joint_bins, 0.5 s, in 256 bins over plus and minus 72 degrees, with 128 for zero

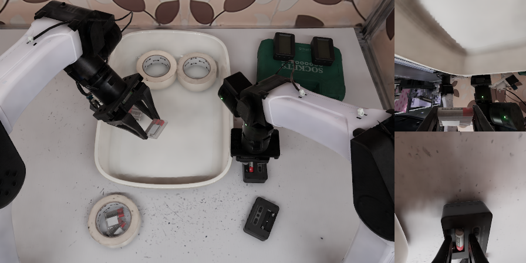R joints 29 110 74 -58 5 35, 289 -162 37, -4 -10 -99, -11 -99 11, 18. L joints -20 121 109 -88 44 -76, 313 69 170, -36 -61 -71, 87 -50 -1, 41. Camera 0 2 729, 47 -5 -88, -4 -100 4

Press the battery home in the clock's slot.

128 128 132 122 129 128 39 128 128 128 128 128 128 68
